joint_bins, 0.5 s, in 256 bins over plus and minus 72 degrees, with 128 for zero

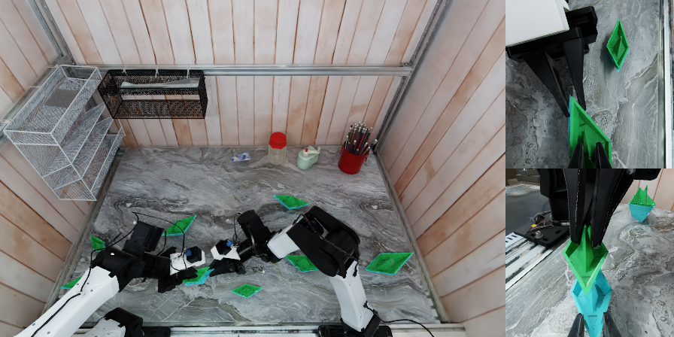R joints 46 121 53 29 -65 -36, 177 98 54, -44 87 -24, 89 45 0, 17. L joints -21 52 32 -45 34 50, 149 145 107, 12 -66 -74, -98 -18 0, 7. Camera -141 -28 901, 65 0 -76, -1 -100 -1

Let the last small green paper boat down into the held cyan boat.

128 128 128 128 128 128 40 128 132 123 136 129 129 11
